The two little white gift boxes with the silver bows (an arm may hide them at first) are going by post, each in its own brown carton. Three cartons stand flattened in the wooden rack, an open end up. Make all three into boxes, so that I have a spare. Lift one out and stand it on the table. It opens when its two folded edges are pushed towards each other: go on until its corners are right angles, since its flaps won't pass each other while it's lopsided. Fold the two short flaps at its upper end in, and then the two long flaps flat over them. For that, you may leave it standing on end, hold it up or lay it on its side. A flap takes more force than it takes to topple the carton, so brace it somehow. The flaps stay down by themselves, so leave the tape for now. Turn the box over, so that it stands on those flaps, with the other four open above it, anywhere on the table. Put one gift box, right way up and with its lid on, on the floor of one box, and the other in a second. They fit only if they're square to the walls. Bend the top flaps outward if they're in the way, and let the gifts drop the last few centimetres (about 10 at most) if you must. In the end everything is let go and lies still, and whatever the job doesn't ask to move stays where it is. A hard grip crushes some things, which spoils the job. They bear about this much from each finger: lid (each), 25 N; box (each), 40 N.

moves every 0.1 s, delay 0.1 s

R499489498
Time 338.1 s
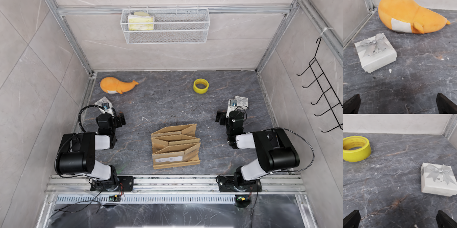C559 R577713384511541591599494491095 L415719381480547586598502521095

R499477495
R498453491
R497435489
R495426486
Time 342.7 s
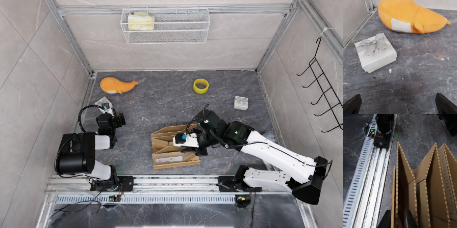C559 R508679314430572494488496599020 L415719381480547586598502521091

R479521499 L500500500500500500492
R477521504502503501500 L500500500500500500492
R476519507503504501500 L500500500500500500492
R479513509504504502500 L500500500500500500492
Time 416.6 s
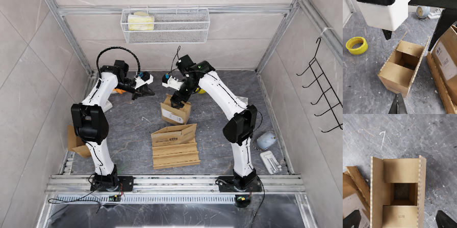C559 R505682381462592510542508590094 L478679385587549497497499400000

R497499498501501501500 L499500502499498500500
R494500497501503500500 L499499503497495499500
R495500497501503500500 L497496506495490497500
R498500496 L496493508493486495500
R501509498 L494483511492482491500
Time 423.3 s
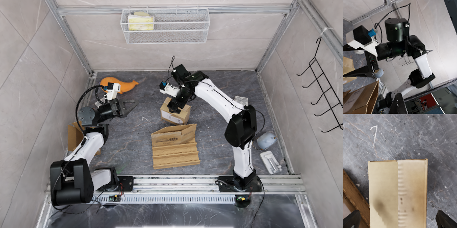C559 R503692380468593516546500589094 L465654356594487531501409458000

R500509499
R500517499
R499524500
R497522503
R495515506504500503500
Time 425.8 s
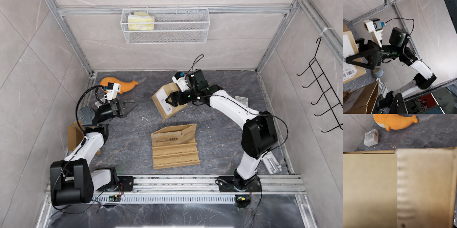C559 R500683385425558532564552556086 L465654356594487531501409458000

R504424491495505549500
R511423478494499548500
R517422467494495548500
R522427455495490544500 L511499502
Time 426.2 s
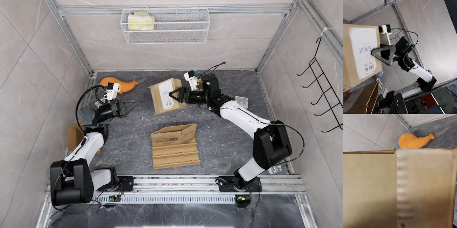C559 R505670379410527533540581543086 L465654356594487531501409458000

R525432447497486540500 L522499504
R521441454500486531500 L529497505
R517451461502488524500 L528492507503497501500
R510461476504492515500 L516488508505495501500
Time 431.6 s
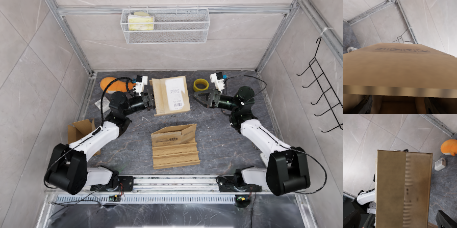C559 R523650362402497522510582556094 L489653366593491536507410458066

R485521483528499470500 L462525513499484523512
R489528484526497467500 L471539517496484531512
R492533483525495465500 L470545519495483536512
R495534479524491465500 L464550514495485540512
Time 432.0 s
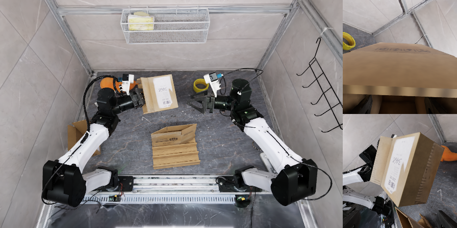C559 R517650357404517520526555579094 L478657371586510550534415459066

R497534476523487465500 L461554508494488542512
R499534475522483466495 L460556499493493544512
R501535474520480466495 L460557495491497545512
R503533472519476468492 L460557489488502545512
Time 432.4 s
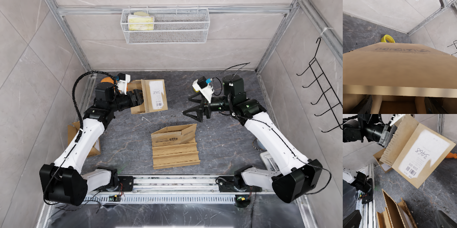C559 R514653351409538515526527593091 L468667375571538559565432466066

R505530469518474469492 L460555485487505545512
R504535468516472471492 L460550479485510543512
R502540468515472472492 L461546475484513542512
R495553475509479479492 L461540471482516540512
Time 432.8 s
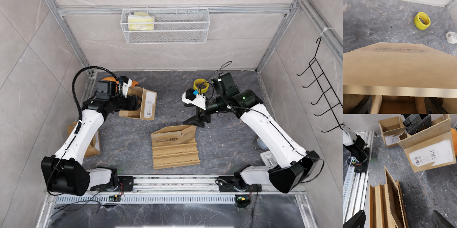C559 R512659342421562502501499600079 L456682374547573550588466467066

R488561484505487485492 L462536468481519538512
R488557492501495491492 L463530464479521536512
R488546499500499495492 L464525462477523534512
R491525504501501498492 L470529464479520527512
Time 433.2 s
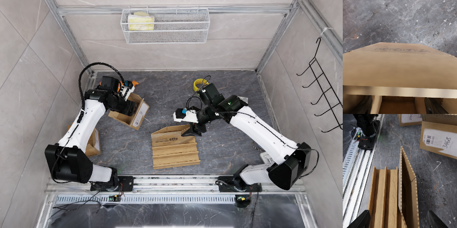C559 R508675337430571495488496599068 L447690369525592532589492454066

R494513504501502499492 L475535466481517522512
R497508502499502499492 L483539471485511514512
R499509499497502498492 L489541476488507509512
R500510498496502498492 L494538481491504505512
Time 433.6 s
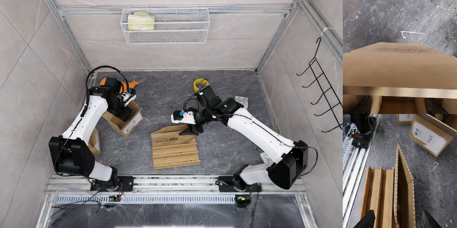C559 R507676338429570498488491599056 L441699363512598518583500444066

R500510497496502498492 L497533488494502503511
R500510497496501498492 L498528491496501501511
R501507498497501498492 L499525492496501501512
R500504499498500499492 L499523491496501501511
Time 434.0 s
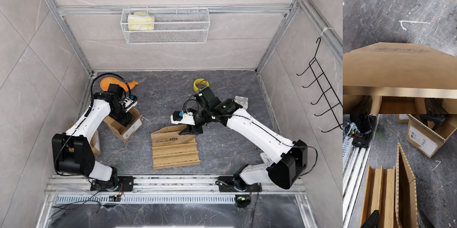C559 R507678338430571496489494599045 L440706363511598517582501443066

R501502499499500500492 L499521491495501501512
R501501499500500500492 L499517489495500500512
R500500499500500500492 L499513488494500500512
R500498500500500500492 L499510487494500500495
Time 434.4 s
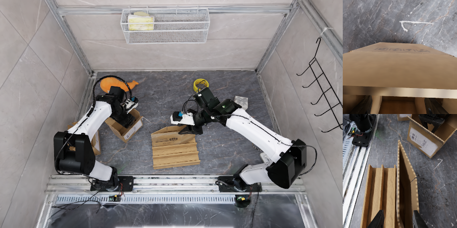C559 R507679338430572496489495599035 L440709364511598518582502442066

R500498500501500500492 L499509487494500500495
R500498500501500500492 L499509486494500501492
R500498500501500500492 L499509485493500501492
R500498500501500500494 L499508486494500501492
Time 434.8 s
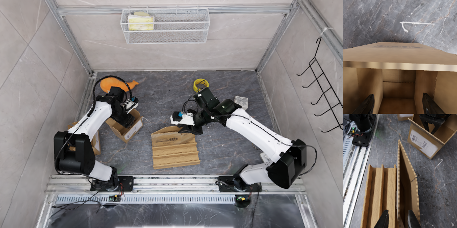C559 R507679338431572496489495599024 L440710363511598518582502442059

R500498500 L499505489495500500492
R500498500 L498495490496500500492
R500498500 L498485492497500500494
R500498500 L497467493
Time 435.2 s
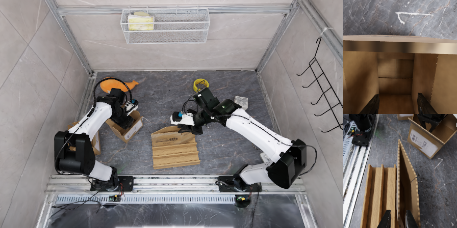C559 R507679338431572496490495599020 L440712359510599512582499442046

R500498500 L497451495
R500498500 L496443495
R500498500 L494442491
R500498500 L495454489
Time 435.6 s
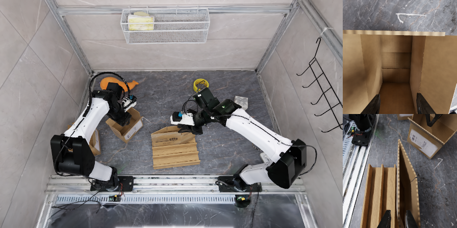C559 R507679338431572496490495599020 L439698360510599513581500442046

R500498500 L496464489
R500498500 L498478490
R500498500 L499485493
L500489497
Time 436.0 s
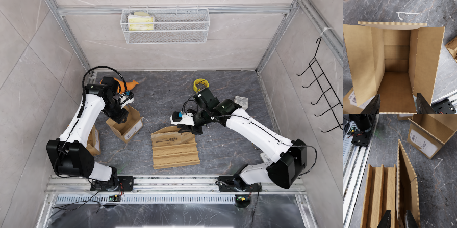C559 R507679338431572496490495599020 L438692357509599510581499442046

L500489500503500499500
L500488501504500499500
L500488502504500499500
L500489502504500499500
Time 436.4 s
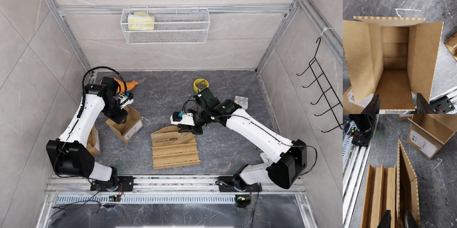C559 R507679338431572496490495599020 L438691356509599510581499442046

L500492502503500499500
L501497501
hold
hold
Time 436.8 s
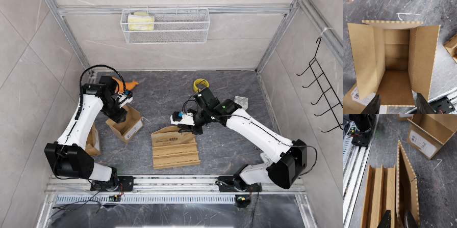C559 R507679338431572497490495599020 L438689357510599513581500442046

hold
R495505500 L500500501500500500495
R490510499 L500501500500500500495
R483518499 L500501500500500500492
R479527500 L500501500500500500492
R478534501 L500501500500500500492
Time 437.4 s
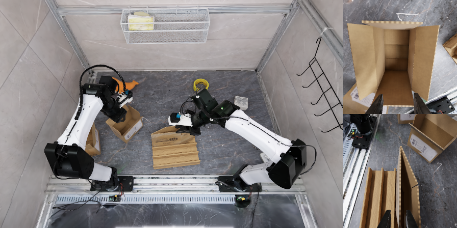C559 R504679336429571497488493599020 L438689357510599513581500442037

R477536503498501499500 L500501500500500500492
R480530505 L500501500500500500492
R484525505 L500501500500500500492
R490518505 L500501500500500500492
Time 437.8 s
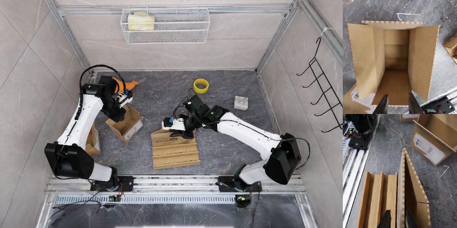C559 R497687336430571495487494599020 L438689357510599513581500442023

R495515504 L500501500500500500492
R498514503498502498500 L500501500500500500492
R499515501498502498500 L500501500500500500493
R500515501498501497495 L500501500500500500494
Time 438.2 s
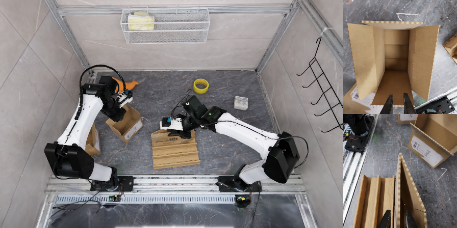C559 R495687337429570497488492599020 L438689357510599513581500442011

R500516500498501497495 L500501500500500500495
R501514500498501497492 L500501500500500500495
R501509499498500498493
R500492500499500500495
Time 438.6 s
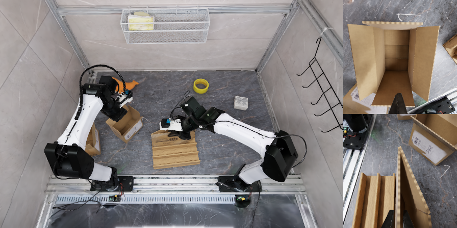C559 R495691337431572496489495599009 L438688357510599513581500442000

R499479501500500501495
R499460500500500501495
R499445500
R501432500
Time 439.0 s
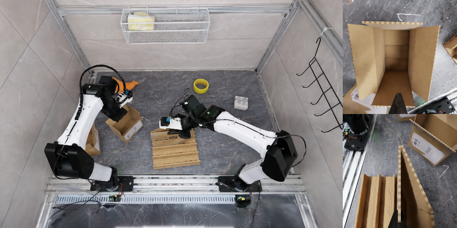C559 R495682338430571497489494599002 L438689357510599513581500442000

R503428499
R506447516497510498500
R509469534495519496506
R511498549494528495500
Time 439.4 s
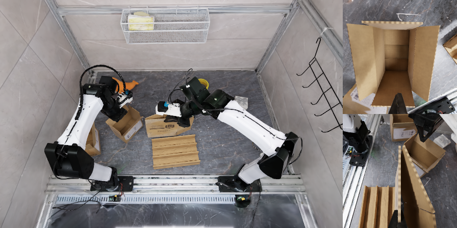C559 R493661342427568502495491599002 L438689357510599513581500442000

R511511563494533496500
R509513568497536498500 L506497500504503502500
R505507572500536501500 L512494500508505504500
R503502575502537502500 L522487501517510508500
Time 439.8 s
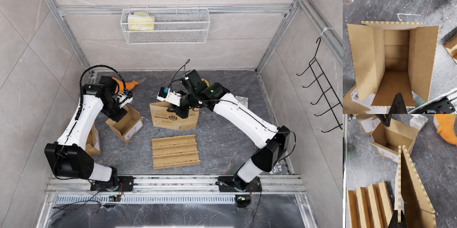C559 R495669360436575520527498596002 L439689356510598515580501440000

R503498577504537503500 L529482503524513512500
R503494576505536504500 L533478505529513514500
R504493572506535504500 L534476509533513516500
R505491558505528504500 L534476513535512516500
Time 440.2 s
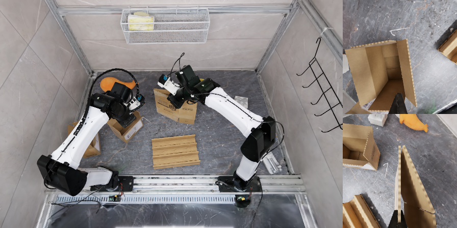C559 R495674380448576539557497582002 L453683353506593537563525426000

R505489546505523504500 L535475516536511516500
R506486530505515504500 L545475518537509515500
R505483520505509503500 L556474519538509514500
R504483514505506503500 L567481518534506511500
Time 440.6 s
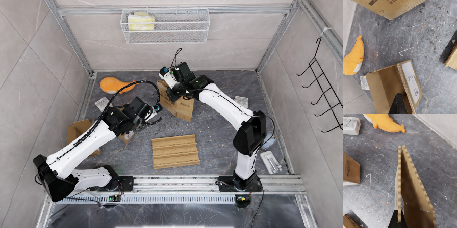C559 R495675388454575547570498572002 L469678353505577563539557428000

R503484513505504503500 L572488519530503509500
R503486511504503502500 L576491518527501507500
R503486511504502502500 L580487517526501503500
R503488510504502502500 L578480516525501499500
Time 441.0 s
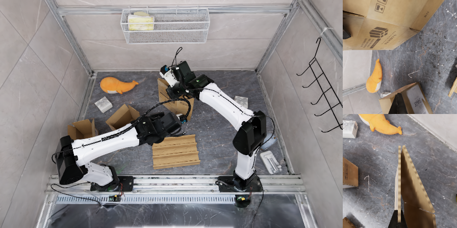C559 R496673390454574550571497570002 L494682354503563578520576438000

R502493506503501501500 L573479514524502498500
R500498502 L556481512520501498500
L542483510516500499500
L524483509512498498500
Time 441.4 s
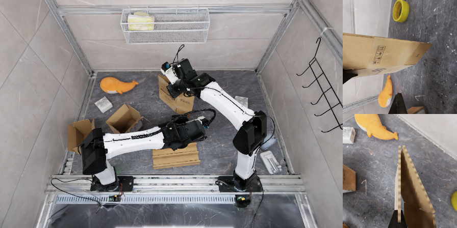C559 R496671392454572552573496569002 L512682356507552585516584448000

L514483508509497497500
L508486506507497497500
L507488504506497497500
L507490504506497498500
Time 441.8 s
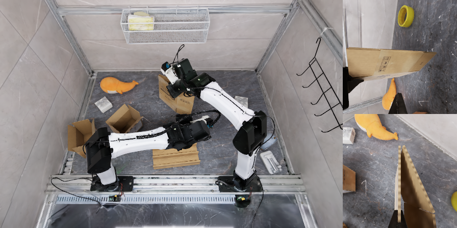C559 R496671392454572552573496569002 L515680357507548588516586452000

L506490504505498498500
L505492503504498498500
L503496501503499499500
L502498501
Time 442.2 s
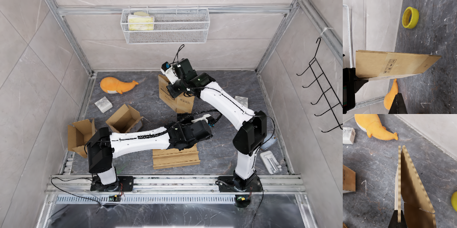C559 R496671392454572552573496569002 L516678358506544590518588456000

hold
hold
hold
hold
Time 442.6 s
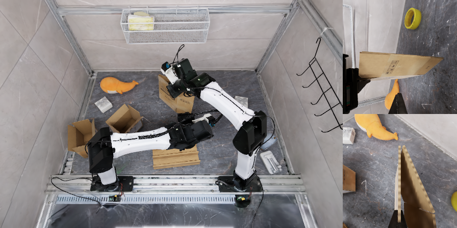C559 R496671392454572552573496569002 L517677358506543590519588457000

L500506509
L501511519
L502517530
L502522537
L505521533
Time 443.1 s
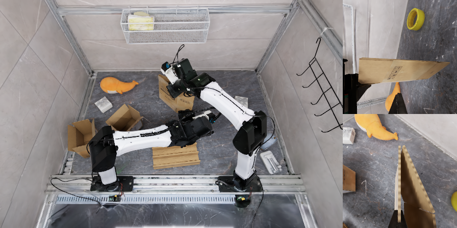C559 R496671392454572552573496569002 L517679366505541591520589459000

L509517526497503500500
R500500500497500502500 L511512520498504500500
R500500500495500505500 L512506518498503498500
R499500499493500507500 L510502517499503497500
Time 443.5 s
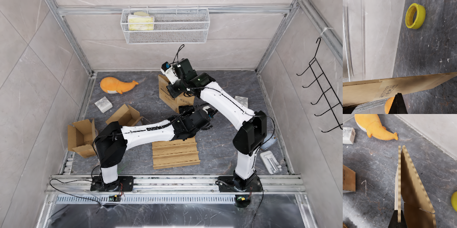C559 R496671392454572552572496569002 L518684372504543590517589457000

R500500499492500508500 L507501516499502497500
R499500498491501509500 L504503515499502498500
R497500497490500510500 L503504516499502498500
R496500496489500511500 L501505515499502498500
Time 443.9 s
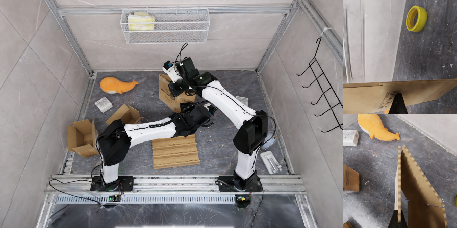C559 R497671392450571549573504569002 L519685377505543590517589457000

R496501497489500511500 L499505514499502498500
R496501497489500511500 L498506513499502498500
R496501497488500510500 L496508513499502498500
R495502496488500510500 L494511512
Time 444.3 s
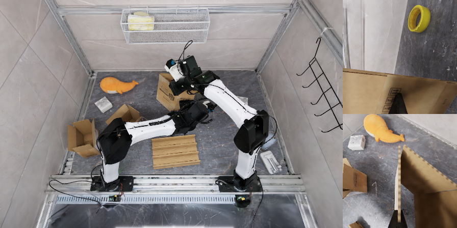C559 R497670393444570545572514568002 L519685381505542591518589458000

R495503496488500510500 L491514511
R495503496488499510500 L490514510
R496503496488499511500 L489513509497502500500
R496504497490499508500 L492509506
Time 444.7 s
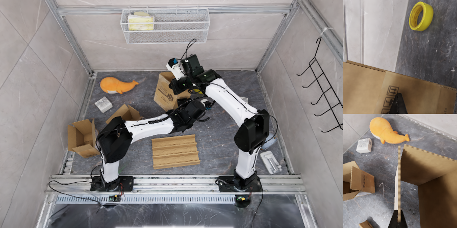C559 R497670392438568539570526566002 L516687384505542591518589458000

R496504497492500506500 L494507503
R496506497493500503500 L497505501
R496507497494500503500 L497504500
R497507498495499502500 L497504500
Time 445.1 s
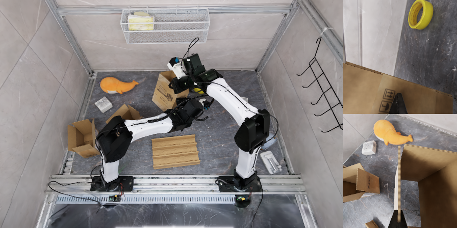C559 R497670392436567537570530565002 L516688385505543590518589457000

R497507498495499502500 L497504500
R498506499496499501500 L497502500
R499504499497500501500 L498499500
L499496500
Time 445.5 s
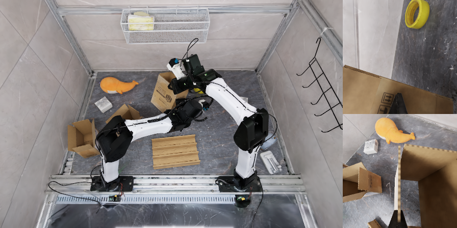C559 R496672392435567534569534565002 L515691385506545589517588455000

L499494499
L499494499
L499494499
L500496500
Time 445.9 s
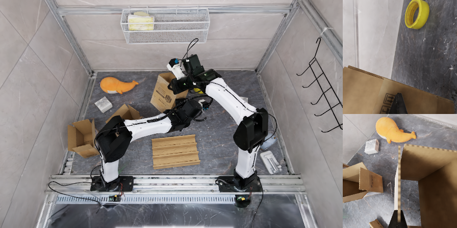C559 R496671392434567534568535564002 L515690385507545589518588455000

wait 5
L499501501
L498501502
L498501503
L497501505
L497501504
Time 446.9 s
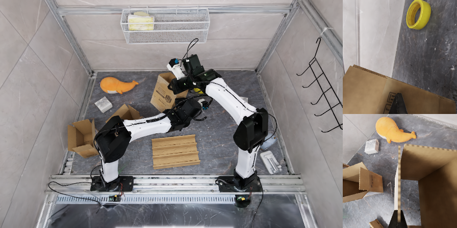C559 R496671392434567534568535564002 L514689386507544589518588455000

L498501503
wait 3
L502498491
L505495482
L493487468
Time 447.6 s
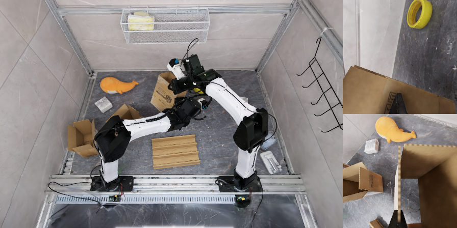C559 R496672392434568534569535564002 L514689386507544590518588456000

L481480457
R500498501 L463473450
R500498501 L451469450
R507502503502496499500 L443479456494502496500
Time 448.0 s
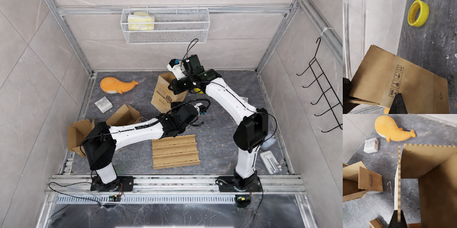C559 R496672392435568533569535564002 L506679372510543590520588456000

R515507505503492499500 L440490462487507493500
R526514506504486498500 L446507475479513489500
R531521505504481497500 L455518485474518486500
R532524502504476496500 L465528488470523485500
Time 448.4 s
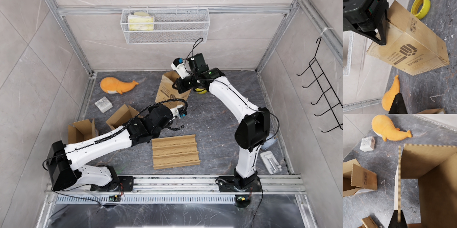C559 R505674396435568532566531569002 L484671365521549585530579447000

R530526500504473496500 L474533483469528485500
R523532494503473497500 L482531482468532483500
R517535489501474497500 L488529482468534480500
R501529477501480499500 L501528495468535478500
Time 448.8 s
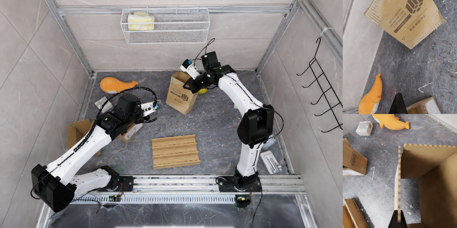C559 R517679398433570524553522582002 L468678367542563566532557425000

R488526466500485499500 L513525507469536475500
R481522461502490499500 L528520527471536473500
R475506462508492499500 L535515539473534471500
R476498467512495499500 L536510541476530473500
